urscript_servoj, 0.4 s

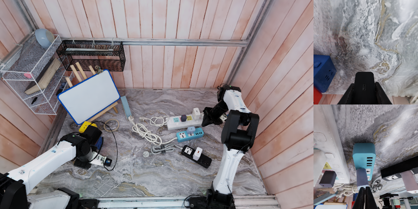R joints -12 124 105 -83 -22 63, 374 -327 102, -10 41 -91, -97 -23 1, 0. L joints -21 72 41 -57 -14 81, 193 274 73, 13 21 -97, -97 22 -9, 28. Camera -115 -43 872, 64 -2 -77, -2 -100 1
servoj([-0.2152, 2.1579, 1.8388, -1.4452, -0.3815, 1.0938]) # right
rq_move(255) # right
servoj([-0.3650, 1.2499, 0.7238, -0.9866, -0.2388, 1.4206]) # left
rq_move(172) # left

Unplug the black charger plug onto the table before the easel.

rq_move(254) # right
servoj([-0.3566, 1.2587, 0.7067, -1.0378, -0.2453, 1.4299]) # left
rq_move(219) # left
